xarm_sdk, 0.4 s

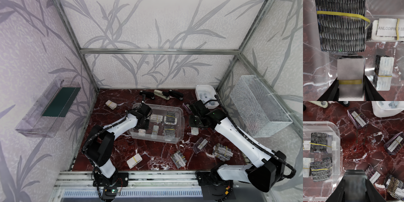R 278 -200 187, 46 -7 -88, -14 -99 0, 31. L 316 127 71, 32 -8 -95, -15 -99 4, 45. Camera -120 76 883, 63 -1 -77, -1 -100 1
right.set_servo_cartesian([278.0, -200.1, 187.4, 180.0, -28.0, -7.9])
right.set_gripper_position(286)
left.set_servo_cartesian([316.4, 127.2, 71.3, 177.9, -18.9, -7.7])
left.set_gripper_position(407)

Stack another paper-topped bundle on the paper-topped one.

right.set_servo_cartesian([278.2, -199.9, 187.6, 180.1, -28.1, -8.0])
right.set_gripper_position(201)
left.set_servo_cartesian([311.7, 130.9, 41.0, 179.7, -17.3, -7.8])
left.set_gripper_position(0)
